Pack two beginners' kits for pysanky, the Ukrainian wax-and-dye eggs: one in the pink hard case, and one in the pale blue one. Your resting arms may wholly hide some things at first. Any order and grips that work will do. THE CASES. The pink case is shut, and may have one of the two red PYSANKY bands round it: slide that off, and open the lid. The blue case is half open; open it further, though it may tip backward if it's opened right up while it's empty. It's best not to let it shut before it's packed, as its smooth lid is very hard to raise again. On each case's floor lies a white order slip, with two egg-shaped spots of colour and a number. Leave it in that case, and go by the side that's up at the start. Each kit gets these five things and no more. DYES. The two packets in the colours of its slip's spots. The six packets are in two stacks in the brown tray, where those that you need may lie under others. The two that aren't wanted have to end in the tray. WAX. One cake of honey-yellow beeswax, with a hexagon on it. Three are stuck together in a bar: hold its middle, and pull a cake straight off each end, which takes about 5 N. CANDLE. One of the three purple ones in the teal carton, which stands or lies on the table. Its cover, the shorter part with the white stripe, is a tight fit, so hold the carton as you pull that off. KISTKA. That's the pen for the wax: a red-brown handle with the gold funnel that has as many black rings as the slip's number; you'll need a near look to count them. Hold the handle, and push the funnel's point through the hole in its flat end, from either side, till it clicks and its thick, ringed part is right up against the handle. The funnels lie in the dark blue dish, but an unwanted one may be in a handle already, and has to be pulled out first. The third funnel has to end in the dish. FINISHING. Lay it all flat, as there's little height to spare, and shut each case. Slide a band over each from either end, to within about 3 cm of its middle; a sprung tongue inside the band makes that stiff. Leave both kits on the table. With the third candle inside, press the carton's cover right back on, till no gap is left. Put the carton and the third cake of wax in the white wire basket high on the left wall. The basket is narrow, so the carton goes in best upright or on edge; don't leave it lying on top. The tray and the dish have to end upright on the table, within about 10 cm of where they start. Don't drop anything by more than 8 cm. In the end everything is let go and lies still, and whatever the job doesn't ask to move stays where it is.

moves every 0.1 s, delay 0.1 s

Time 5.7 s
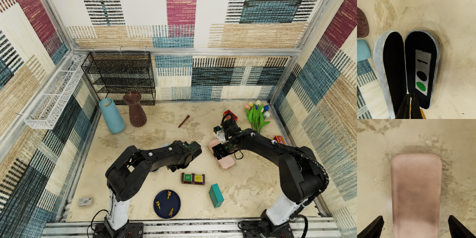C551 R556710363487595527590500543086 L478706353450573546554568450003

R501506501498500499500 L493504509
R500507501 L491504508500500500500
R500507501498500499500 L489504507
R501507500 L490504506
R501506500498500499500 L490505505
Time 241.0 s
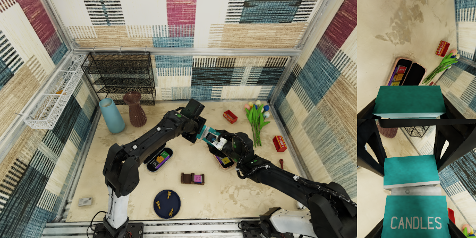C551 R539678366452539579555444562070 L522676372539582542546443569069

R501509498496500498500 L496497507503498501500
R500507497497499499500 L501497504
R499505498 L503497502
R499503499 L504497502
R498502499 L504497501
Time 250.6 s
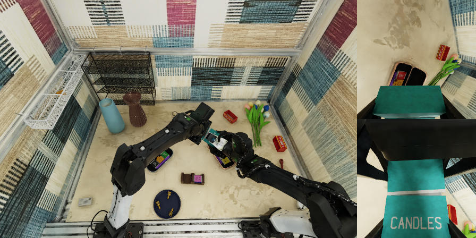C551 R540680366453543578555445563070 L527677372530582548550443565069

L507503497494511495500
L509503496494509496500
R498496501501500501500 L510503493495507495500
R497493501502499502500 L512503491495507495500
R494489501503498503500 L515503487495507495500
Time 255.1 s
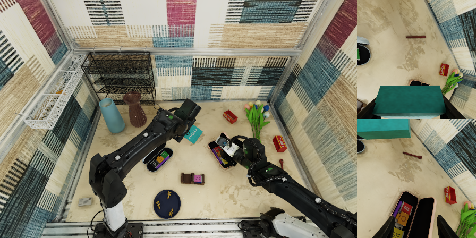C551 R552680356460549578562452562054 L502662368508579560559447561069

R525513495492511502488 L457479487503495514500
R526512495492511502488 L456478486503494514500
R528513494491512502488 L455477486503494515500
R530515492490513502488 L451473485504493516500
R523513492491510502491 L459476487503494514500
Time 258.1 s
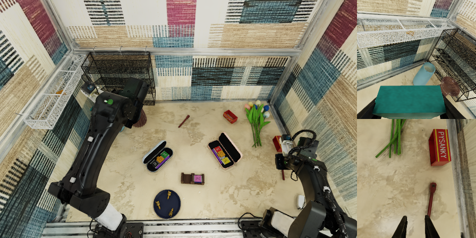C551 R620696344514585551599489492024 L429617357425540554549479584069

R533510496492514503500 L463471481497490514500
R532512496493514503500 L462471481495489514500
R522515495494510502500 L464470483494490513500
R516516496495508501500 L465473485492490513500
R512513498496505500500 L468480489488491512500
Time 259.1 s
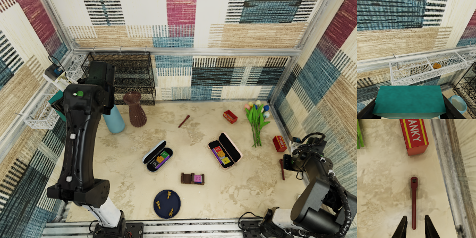C551 R631703342517590540597492476024 L403601352409526531531497595069

R503505496497502500500 L473483507494497505500
R503506496497502500500 L470487509494498505500
R502505497498502501500 L464490512494499503500
R501503497 L465494515495500502500
R501501498 L475496514496502501500
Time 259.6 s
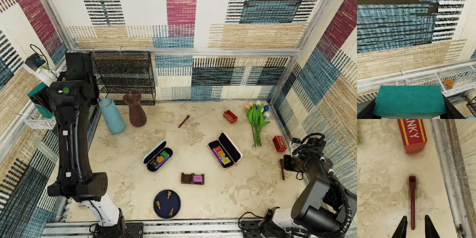C551 R632704341517591538597492475024 L390595353405523522523503597069

L480498516497503501500
L482498515498504501500
L481499514498503500500
L485501513498503500500
L489501513
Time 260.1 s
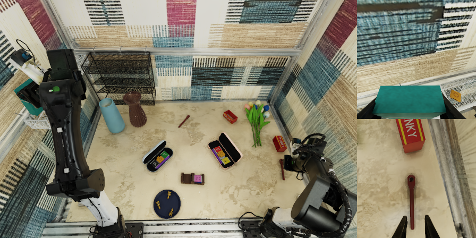C551 R632704341518591538596492474024 L380595356405522520522506597069

L492500510500503500500
L491499508
L491499508
L492500508
L493500508500501500500
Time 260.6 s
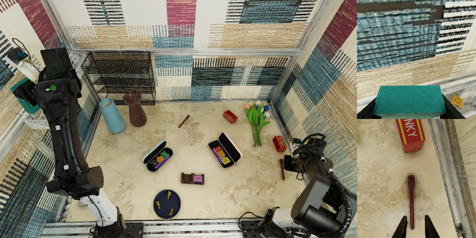C551 R632704341518591538596492474024 L376595358405522520522507597069

L494498507
L496497505
L498498504
L499499503
L500500503
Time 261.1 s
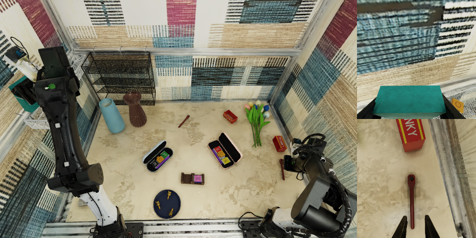C551 R632704341517591537596492474024 L374595359404522520522507597069

L500501503
L499501503
L499501503
L499500502
hold
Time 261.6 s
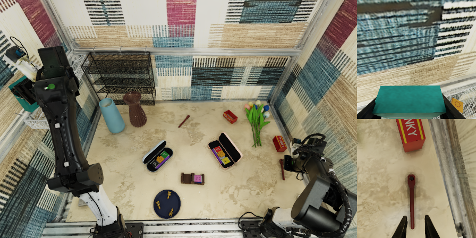C551 R632704341517591537596492474024 L374595359405522521523507597069

hold
hold
L500498499
L500498499
hold
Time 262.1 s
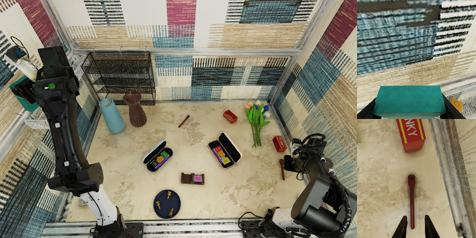C551 R632704341517591537596492474024 L374595360405522521523507597069

hold
hold
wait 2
R500503502499500500500 L500502501502500500500
R499506504498499501500 L500503503504500500500
R499514508495499503500 L500511503503500500500
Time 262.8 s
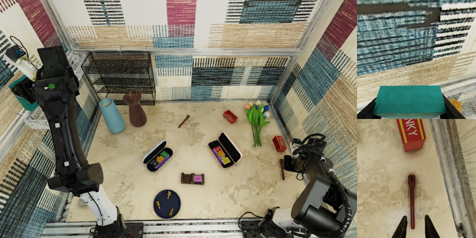C551 R632705341517592537596493474024 L374595361405522522523507597069

R501518511494499504500 L501514499
R501520514493498504500 L503512494504500500500
R502519513494499504500 L504507493506500501500
R502510511497499502500 L504498493507500501500
R503507509498500501500 L504502494506500501500
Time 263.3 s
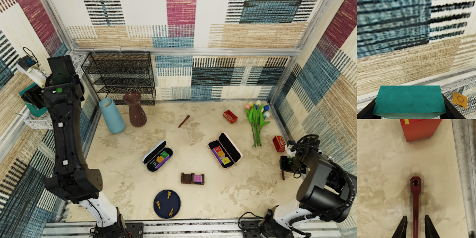C551 R631715342509596526597498477024 L373605363405524520524511597069

R502504509499500501500 L503504495506501501500
R502504509499500500500 L504506494504501500500
R501503508499500500500 L504503494504501500500
R501501507 L504499494505500500500
R503499507 L504501493504500500500
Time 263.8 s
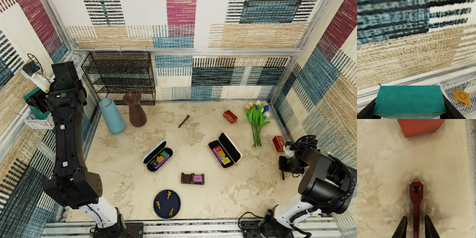C551 R631718343506597523597500477024 L373610363405524521524511597069

R503499507500500499500 L504501493504500500500
R503498507 L504500493504500500500
R502498507 L504502493
R501498505 L504504494501500499500
R501498505 L504504494
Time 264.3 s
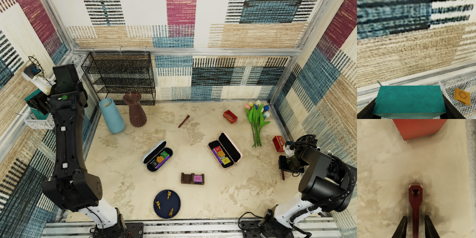C551 R632719344506597522597500477024 L373611363405523521524508597069

R501498504 L503504495
R501498504 L503504495
R501498504 L504504495
R502499502 L504504495
L503504495
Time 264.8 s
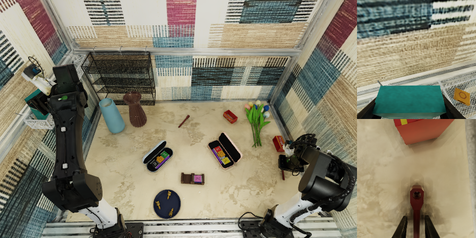C551 R632718345506597523597499477024 L373611363405523521524508597069

L503503495
L503503497
L502503498
L502503498
L501503498
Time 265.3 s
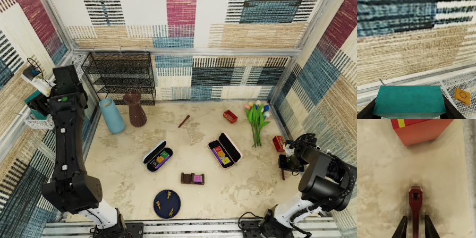C551 R632718345507597522597499477024 L374611362405524521523506597069

L501503499
L500503500
L500502500
L500503500
L500502500
L500502500
L500502500
L500502500
L500502500
L500502500
hold
R499500500500500500492 L500501501499501500522
R499500500500500500492 L500501501499501500522
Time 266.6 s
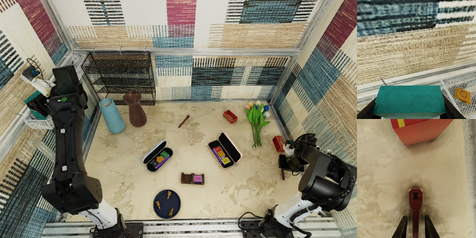C551 R632718345507597522597499477022 L374612361405524521523507597073

R500500500500500500487 L500498502502500501514
R500500500500500500489 L500492503506500502500
R500500500500500500491 L500492502506500502500
R500500500500500500493 L500493501505500501500
R500500500500500500495 L500490499503500501500
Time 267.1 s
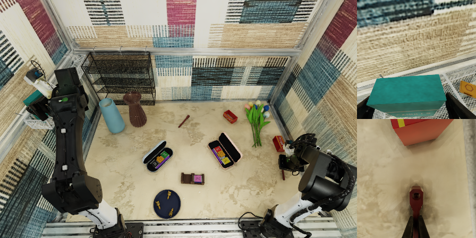C551 R632718345507597522597499477007 L374615361406527520524513596090

R500500500500500500495 L501487497502500500500
L501475497
L500465498502499500500
L499463499503498500500
L499468498502497500500
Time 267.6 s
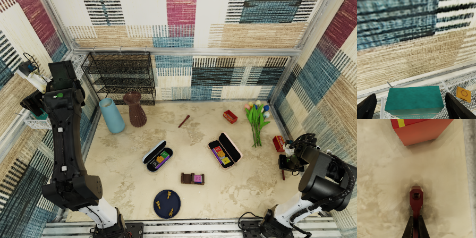C551 R632718345507597522597499477007 L374605360406525521524510596090

L511483490500496499500
L523494483499495499500
L534504479499496499500
L539506478500497499500
L534502476502497499500
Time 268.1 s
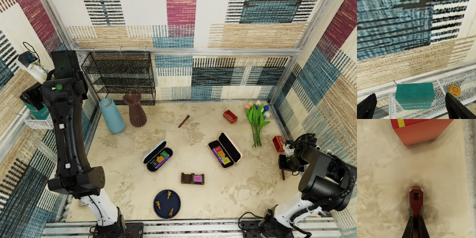C551 R632718345507597522597499477007 L382600359406526521525511596090

L533500473505499499500
L534502472506500498500
L525501476506500498500
L522503479506501497492
L519508482505502496492
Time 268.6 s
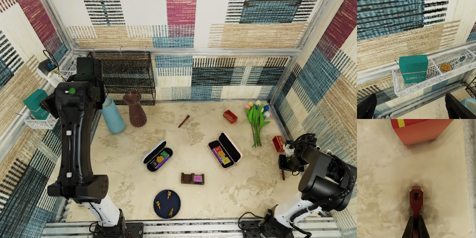C551 R632718345507597522597499477007 L397602353409530528532509594089

L520515483504504495484
L521518485504506494484
L521521485504507490484
L522523488504509487484
L525528489503510485484
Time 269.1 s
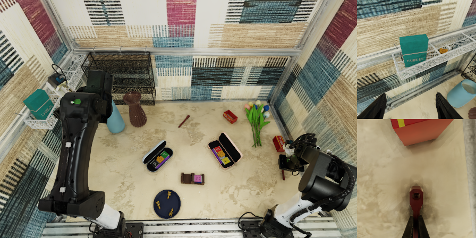C551 R632718345507597522597499477007 L405610347414537535540508591062

L526533487501512485484
L524530488501510486484
L524529488502510486484
L526529490502510485486
L524529491502510486492
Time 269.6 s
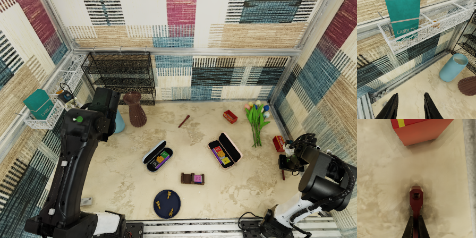C551 R632718345507597522597499477007 L415623340427552545555505583032

L525528491502509485500
L527529491502509484500
L526526493501509485500
L527528492500509484500
L528529491500509484500
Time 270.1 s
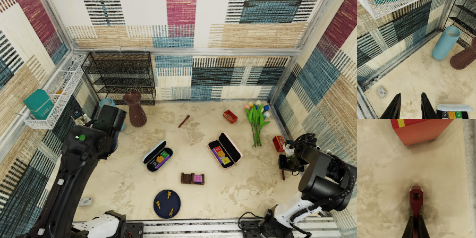C551 R632718345507597522597499477007 L424635335444565552567499574027

L527528492500508484500
L528529491499508484500
L529529491499508483500
L528528492499508484500
L529528492498508484500
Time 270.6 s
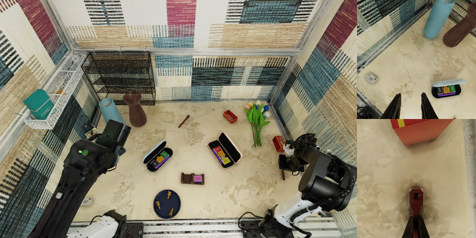C551 R632718345507597522597499477007 L433648329463576553576492565027

L530528492498508483500
L529527492497508484500
L530527491496507484500
L531528491496508483500
L530527492496507484500
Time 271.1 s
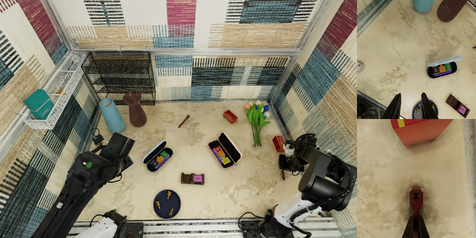C551 R632718345507597522597499477007 L442661323482585550581484556027

L531527491495507484500
L533527491495507483500
L532526492495507484500
L532527491494506484500
L533526491494507483500
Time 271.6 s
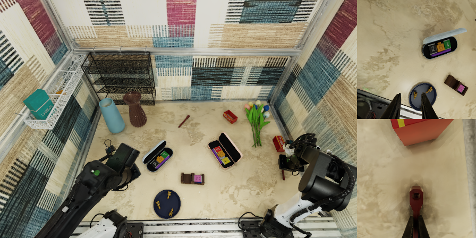C551 R632718345507597522597499477007 L452674317501591541584477549027

L532525492494506484500
L532526491493506484500
L533526491493506485500
L530524492493505486500
L530524492493505486500
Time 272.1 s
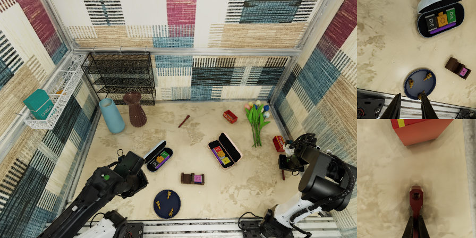C551 R632718345507597522597499477007 L461687311518594528585471543027

L529522493493505487500
L525518494494504489500
L522515495494503490500
L519513496495502491500
L517513496495501493500
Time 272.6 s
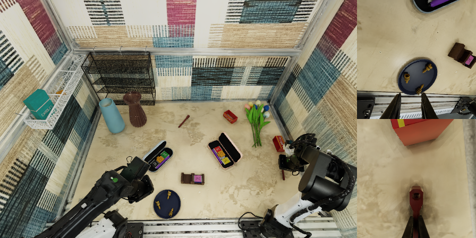C551 R632718345507597522597499477007 L468696307529594517585466540027

L514509497496501494500
L513507499497500495500
L511506499497500495500
L509507498497500496500
L508507497497499497500
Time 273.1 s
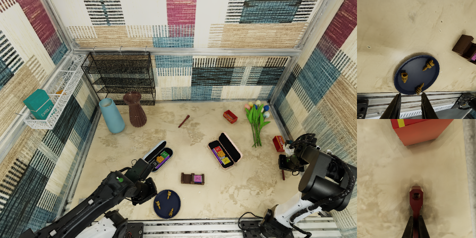C551 R632718345507597522597499477007 L472701305533594511585466540027

L507505498497499497500
L507505499497499497500
L506505499497499497500
L505503499498499498500
L504502500
